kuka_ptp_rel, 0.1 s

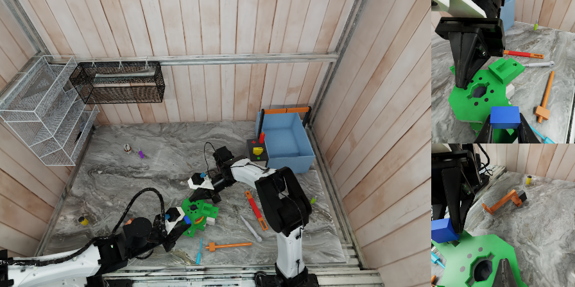R joints 27 111 72 -37 -66 -76, 266 1 124, -34 86 -39, 93 36 0, 0. L joints -60 62 18 20 -5 1, 176 21 132, 52 -75 -41, -84 -55 -4, 26. Camera -115 -96 903, 63 1 -78, -2 -100 -3

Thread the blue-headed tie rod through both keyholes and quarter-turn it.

L: PTP_REL {A1 -2.59, A2 1.12, A3 0.89, A4 -0.77, A5 -5.23, A6 -2.71}
L: GRIP(0.0)
